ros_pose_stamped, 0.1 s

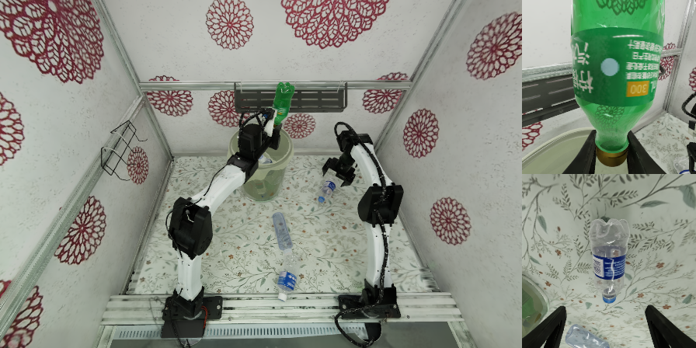R 480 -263 123, 7 12 -99, -58 -81 -14, 85. L 543 5 378, 86 -50 0, -50 -86 -6, 29. Camera -119 64 892, 64 0 -77, -1 -100 -1
right_pose: {position: {x: 0.4799, y: -0.2629, z: 0.1228}, orientation: {x: -0.950, y: 0.304, z: -0.017, w: 0.068}}
right_gripper: {position: 0.0854}
left_pose: {position: {x: 0.5433, y: 0.0047, z: 0.3775}, orientation: {x: 0.675, y: -0.206, z: 0.689, w: 0.164}}
left_gripper: {position: 0.0291}

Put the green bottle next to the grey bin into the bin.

right_gripper: {position: 0.0855}
left_pose: {position: {x: 0.5566, y: 0.0046, z: 0.3854}, orientation: {x: 0.640, y: -0.163, z: 0.727, w: 0.185}}
left_gripper: {position: 0.0000}
